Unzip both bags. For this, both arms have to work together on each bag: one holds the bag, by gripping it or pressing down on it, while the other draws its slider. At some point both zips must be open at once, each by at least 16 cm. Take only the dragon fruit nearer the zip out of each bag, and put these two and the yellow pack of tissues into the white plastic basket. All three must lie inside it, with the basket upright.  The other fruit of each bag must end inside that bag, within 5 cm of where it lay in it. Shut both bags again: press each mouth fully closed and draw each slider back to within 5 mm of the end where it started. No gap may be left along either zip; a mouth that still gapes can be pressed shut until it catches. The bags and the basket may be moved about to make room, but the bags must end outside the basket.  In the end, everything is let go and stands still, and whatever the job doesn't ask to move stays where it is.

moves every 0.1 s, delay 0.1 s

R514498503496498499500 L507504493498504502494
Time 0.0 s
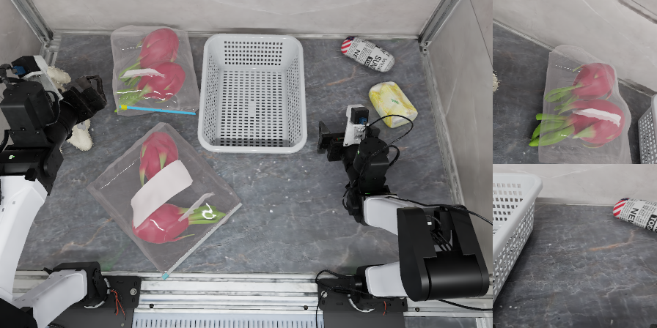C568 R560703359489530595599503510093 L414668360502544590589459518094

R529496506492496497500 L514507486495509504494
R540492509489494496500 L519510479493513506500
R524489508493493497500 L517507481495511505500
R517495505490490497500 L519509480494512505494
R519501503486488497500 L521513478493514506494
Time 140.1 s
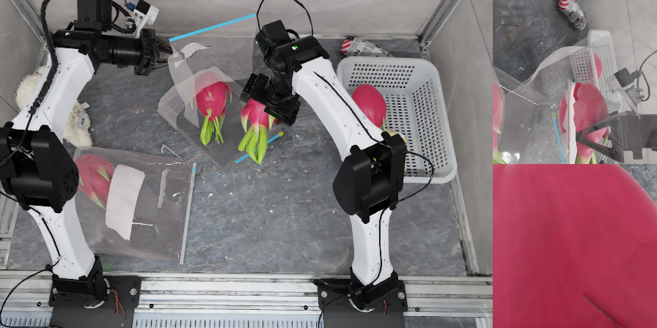C568 R512694359474596509589527463085 L467672382589540521544413480002

R543464499507493498500 L500504499
R531467500508494499500 L500504499
R531464501509493499500 L500504499
R533462502510493499500 L500504499
R540461505511492499500 L500504499
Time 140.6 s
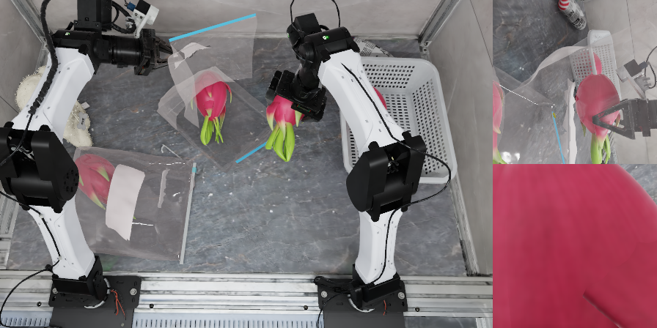C568 R526692360478597505591523466085 L467672382589540521544413479002

R532463504511494499500 L500504499
R533464504511494499500 L507501494501500504498
R534463504511493498500 L513498490504501508498
R540463505511492497500 L518495486507501511498
R533465505511494498500 L516495486507501511498
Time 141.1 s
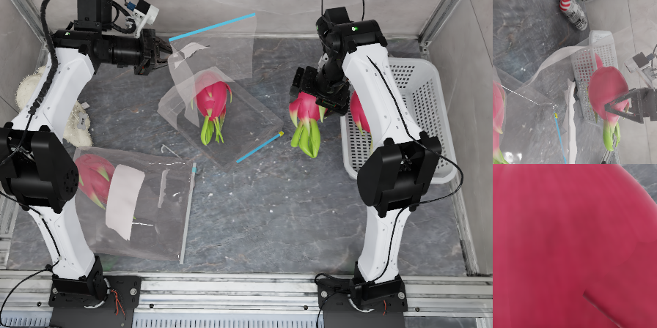C568 R540690361479598505594521472085 L467672382588542522546414478002

R535471504510494497500 L518496483508502511498
R535475503509493496500 L519497481508502511498
R540475505509492495500 L522497478509502512498
R532475505509494496500 L518497481507502510498
R534480505509494495500 L517500482507502510498
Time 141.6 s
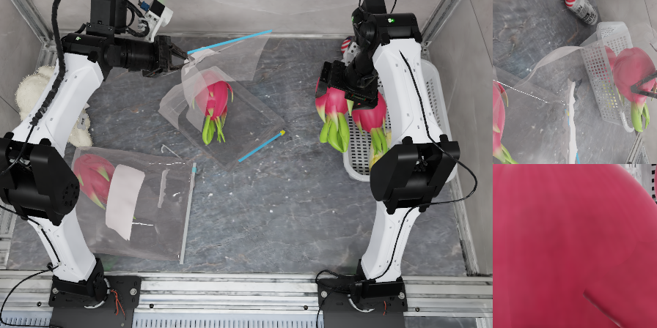C568 R555686363482598507595519477085 L474670377583550525556424467002

R535484505508493494500 L515501483508501511498
R541485506508492493500 L516502480510501512498
R532484506508494494500 L512501484507500510498
R535484507509494494500 L509502486508500510498
R535484507509493494500 L508500487510500510498
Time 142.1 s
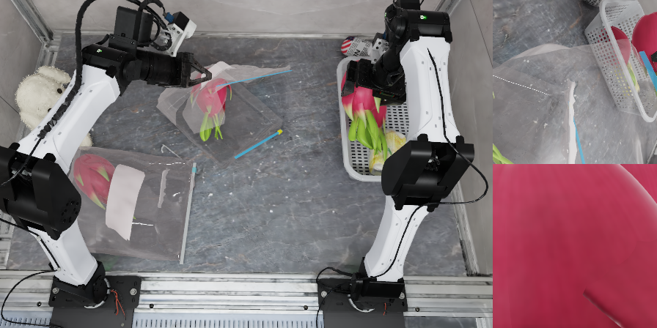C568 R570686364487599509597515482085 L482674370577559525563435458002

R541484509510492493500 L512494484513502509498
R533484507509494494500 L514477486515503504498
R535484507509493493500 L518471484516505502498
R536484509510492492500 L519473483517506501498
R541484511511492492500 L522476481518507502498
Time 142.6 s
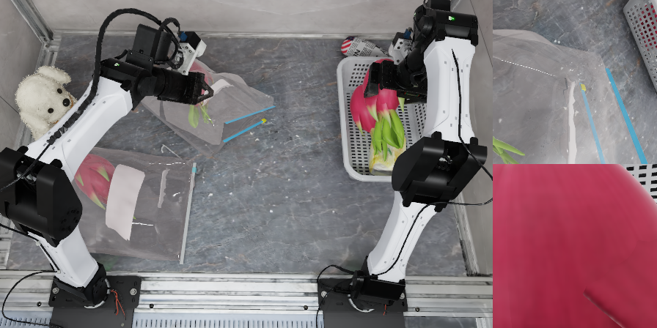C568 R583687365491599510599511489085 L482685366563571530576451456002

R533484509510494493500 L520472484516507499498
R535486510509494492500 L521473485516508499498
R536488513509493492500 L521475486516508500498
R541491515509492491500 L523479483518509501498
R536503514505494493500 L523482483518510501498
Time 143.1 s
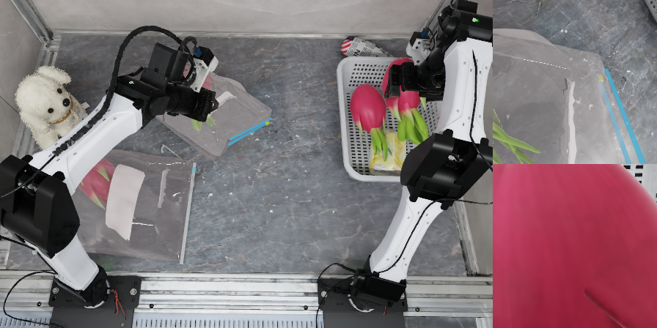C568 R597689367495599512600506495085 L485690361554576536579468448002

R528513514501495494500 L522484484518510501498
R519520516499496495500 L521485486517510502498
R511525513500497496500 L514488491516510502498
R506525509503498496500 L506490495514510502498
R504520508506499496500 L500491498512510502498
